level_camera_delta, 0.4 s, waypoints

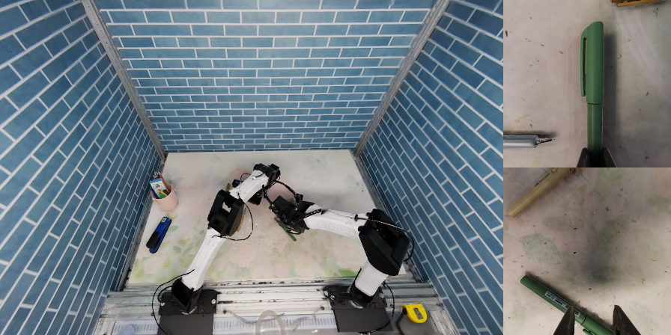R 179 849 395, 12 91 40, 95 1 -32, 28. L -5 874 525, -35 93 14, 31 -3 95, 10. Camera 906, 0 77 64, 100 0 0

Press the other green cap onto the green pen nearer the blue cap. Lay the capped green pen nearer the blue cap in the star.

R502500499500500499499 L494515497499498504490
